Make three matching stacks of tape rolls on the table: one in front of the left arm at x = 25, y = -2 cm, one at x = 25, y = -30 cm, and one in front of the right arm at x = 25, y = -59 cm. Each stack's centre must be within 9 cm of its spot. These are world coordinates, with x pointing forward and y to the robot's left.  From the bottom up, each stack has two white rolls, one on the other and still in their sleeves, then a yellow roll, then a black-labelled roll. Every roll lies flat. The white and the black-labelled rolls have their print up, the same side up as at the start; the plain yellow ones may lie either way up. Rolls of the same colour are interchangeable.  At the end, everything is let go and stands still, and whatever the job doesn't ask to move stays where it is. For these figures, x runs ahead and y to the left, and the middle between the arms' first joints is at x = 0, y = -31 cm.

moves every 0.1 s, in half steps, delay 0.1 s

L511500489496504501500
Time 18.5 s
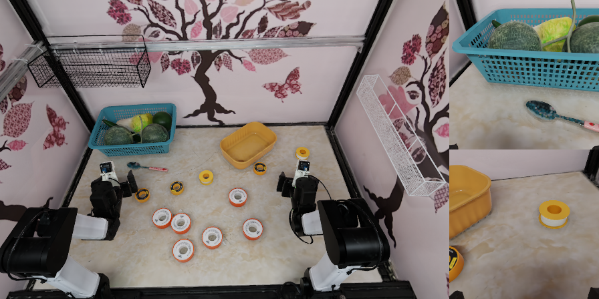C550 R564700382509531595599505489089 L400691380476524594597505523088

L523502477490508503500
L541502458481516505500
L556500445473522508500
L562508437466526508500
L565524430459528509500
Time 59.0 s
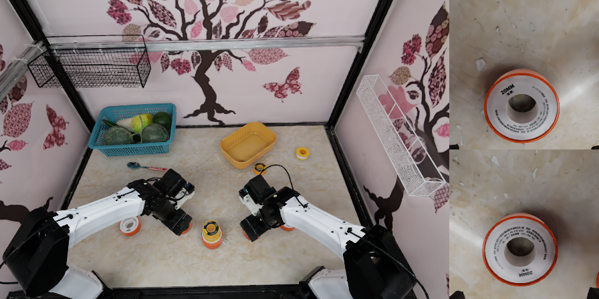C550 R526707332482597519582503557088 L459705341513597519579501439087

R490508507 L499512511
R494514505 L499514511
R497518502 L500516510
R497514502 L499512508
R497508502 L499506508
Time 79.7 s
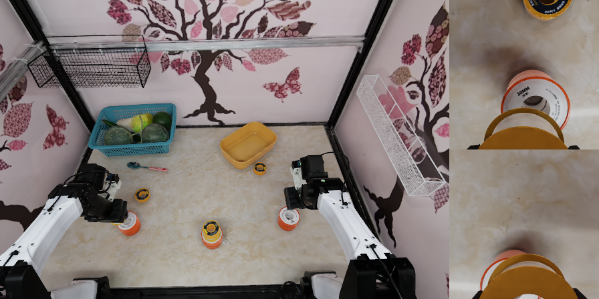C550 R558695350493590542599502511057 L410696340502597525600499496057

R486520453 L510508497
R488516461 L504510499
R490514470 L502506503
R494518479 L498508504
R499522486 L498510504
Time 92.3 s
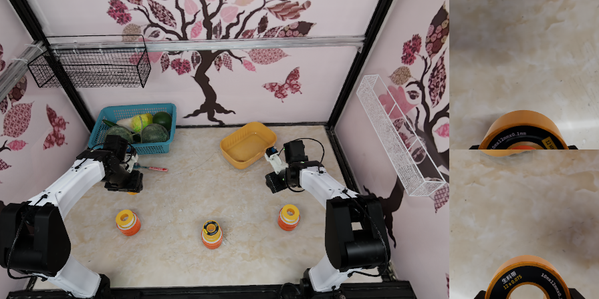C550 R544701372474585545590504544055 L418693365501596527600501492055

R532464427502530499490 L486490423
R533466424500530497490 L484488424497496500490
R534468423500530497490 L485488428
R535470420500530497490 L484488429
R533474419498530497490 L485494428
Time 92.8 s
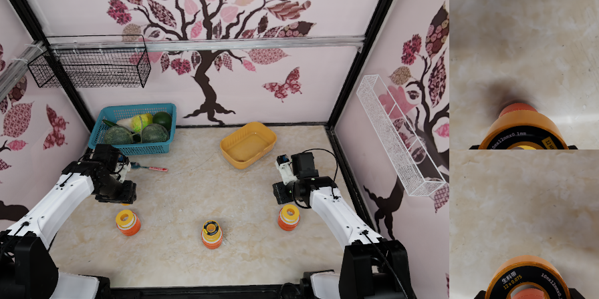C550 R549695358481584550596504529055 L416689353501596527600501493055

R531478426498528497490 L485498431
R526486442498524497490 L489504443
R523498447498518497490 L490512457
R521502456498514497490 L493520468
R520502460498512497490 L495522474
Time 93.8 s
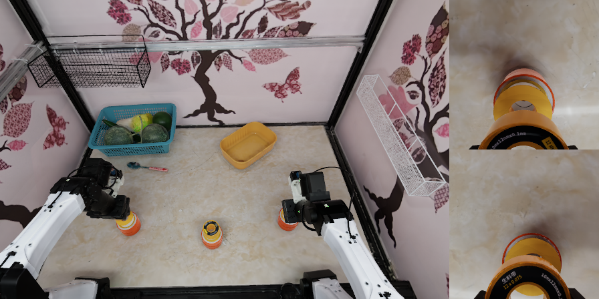C550 R554693341489585551599505514055 L413691341500597524600501495055

R509508508505506496490 L497516500
R507504512508504497490 L499514498
R509498511508504497490 L499510498
R509492511508504497490 L498508497
R509490511508504497490 L498508497
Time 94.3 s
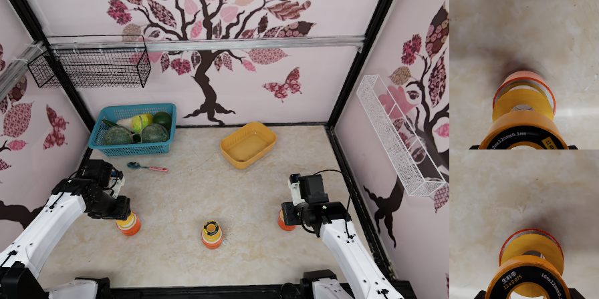C550 R554696340489586549599505514055 L413692341500597525600501495055

R509490511508504497490 L496508495
R507490510506504498490 L498508494
R506492508506504498490 L499506496
R505494506
R504494505
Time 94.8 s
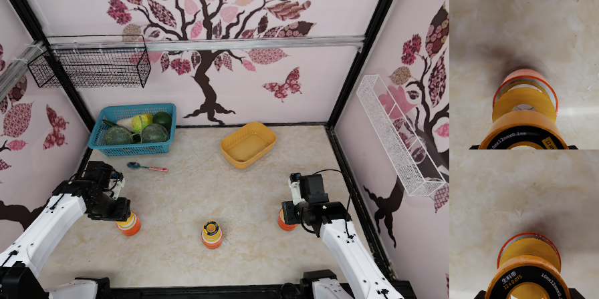C550 R554696341490585551599503513055 L413694341500597525600501494055

R501494502
hold
hold
hold
hold
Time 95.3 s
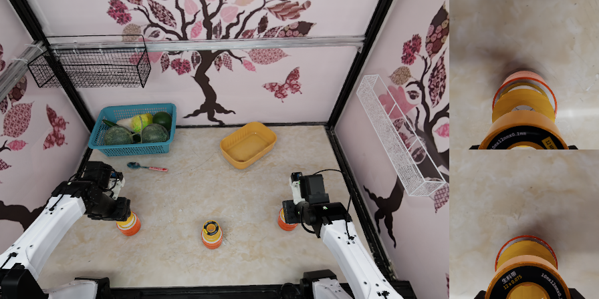C550 R555695342491585553599503512055 L413693341500597526600501494055

hold
R499516506 L498516501
R500532510 L497532502
R499540511 L496536505
R499540511 L499532511
R498524514 L499522516
R498514514 L501518514
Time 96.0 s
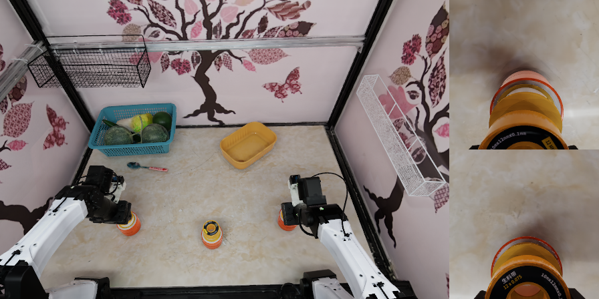C550 R555700343491585551599503512055 L412698341500597525600501494055

R499510511 L502512509
R499510506 L500510507
R498510501 L500508503
R500510500 L501508502
R499510498 L500508500
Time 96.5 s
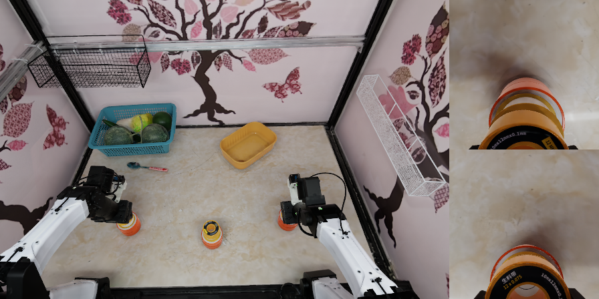C550 R554701344491584553599503512055 L413699342500596527600501494055

R499510498 L500508500
R500508497 L500508500
R499504498 L500504500
R500502500500498500521 L500502500498498501521
R500500500500498500521 L500500500500498500521
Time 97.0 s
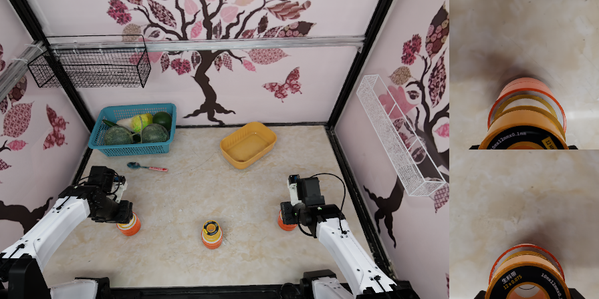C550 R555702344491585553599503512057 L413700342500597526600501494057

R500502500500500500515 L500500500500498500515
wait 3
R499488498 L500488500
R499478498 L500476500
R499456496 L500456497
R499434496 L500434497
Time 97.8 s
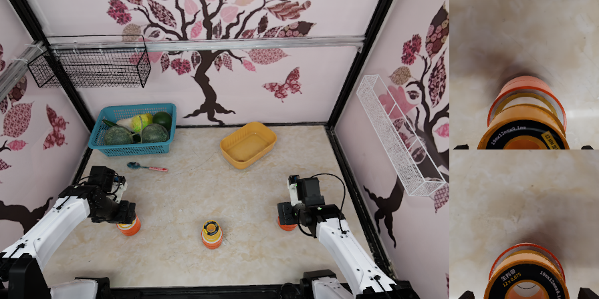C550 R555702344491585552599503512074 L413700342500597525600501495074

R501418489 L500420490
R503420478 L499416478
R505432464 L499424466
R505440458494500499500 L498432458
R507452460492500499500 L497446460
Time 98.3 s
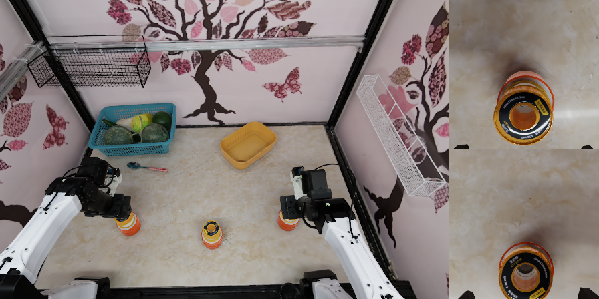C550 R555688343491583555599503512074 L413687341500596527600501495074

R506460465494500499500 L498454464
R503476475494498499500 L497468477
R503484480 L498476484
R501486489 L498482491
R500486493 L498484497
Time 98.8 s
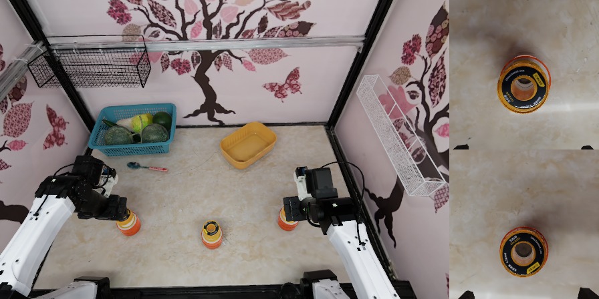C550 R556684339492585552599503511074 L413682336500597524600501495074

R499484496 L497482500
R499482498 L498482501
R499484498 L498484501
R499490498 L497490500
L499496498
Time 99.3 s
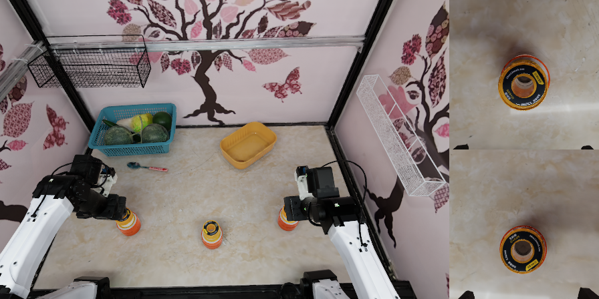C550 R556682338492585553599502512074 L413680336500597525600501495074

hold
hold
hold
hold
hold
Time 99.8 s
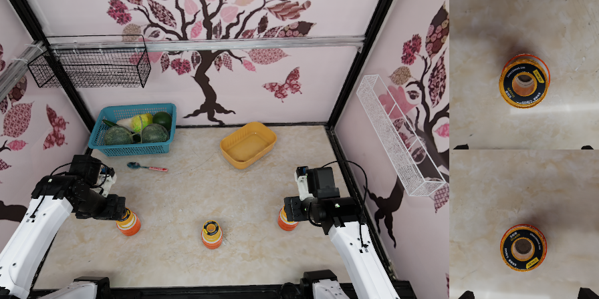C550 R556682338492585552599502512074 L412680336500597525600501495074

hold
hold
hold
hold
hold
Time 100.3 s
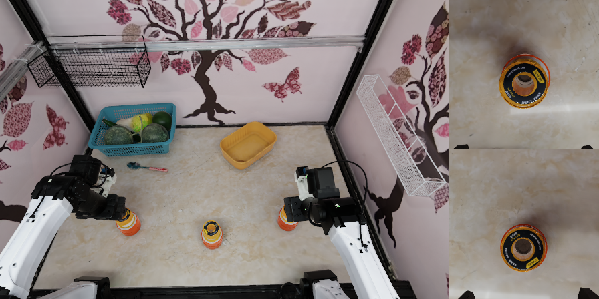C550 R556682338492585552599502512074 L412680336500597525600501495074

hold
hold
hold
hold
hold
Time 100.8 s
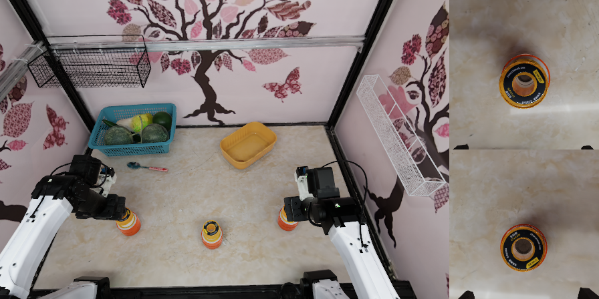C550 R556682338492585552599502512074 L412680336500597525600501495074

done
